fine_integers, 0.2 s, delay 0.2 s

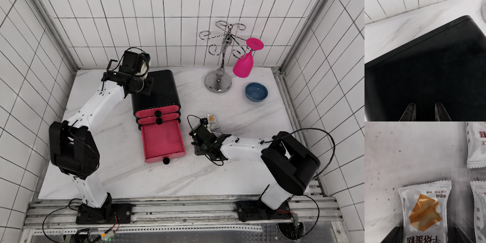R 278 -93 16, 49 6 -87, 12 -99 0, 55. L 469 150 200, 60 -19 -78, -31 -95 0, 22. Camera -109 22 884, 50 -2 -86, -3 -100 1
27806,-9254,1562,-29974,-1841,-7947,5474,46940,14968,20048,28340,-4480,10057,2223

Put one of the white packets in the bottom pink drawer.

28102,-9166,1052,-30041,-1671,-8195,5391,46384,14952,17798,28669,-4629,9150,2168
